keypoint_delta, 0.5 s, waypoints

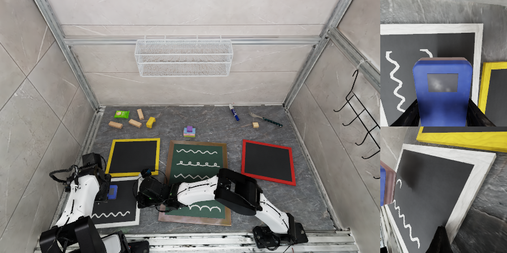R -217 877 294, -73 66 18, 66 61 43, 0. L -356 820 300, -22 97 14, -4 -15 99, 53. Camera 898, 1 78 62, 100 -1 0

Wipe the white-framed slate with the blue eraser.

R503509499507508498508507498 L551508453506507475510498504
